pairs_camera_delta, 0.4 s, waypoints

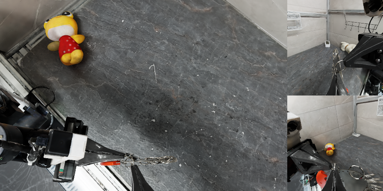R -13 129 378, -30 -87 39, 94 -21 26, 1. L -48 103 400, 99 13 5, -11 94 -32, 2. Camera 750, 0 -26 -97

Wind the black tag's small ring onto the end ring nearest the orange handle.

R: position x=+2 y=+1 z=-1 rotation rx=+0.2 ry=-0.5 rz=+0.5 grip=-1 | L: position x=+1 y=-2 z=-4 rotation rx=-0.7 ry=+0.8 rz=-0.5 grip=-2
